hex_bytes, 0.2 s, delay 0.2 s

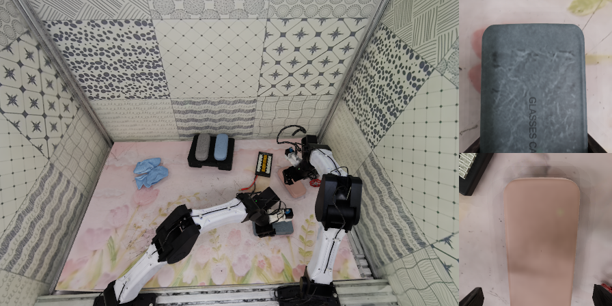R 300 830 533, -8 98 18, 92 1 38, 91. L 173 874 333, 49 87 2, 5 -1 -100, 67. Camera 898, 1 77 63, 100 -1 0

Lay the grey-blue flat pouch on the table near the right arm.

82B8128CC7F880781A01980E8027F98008008000F6
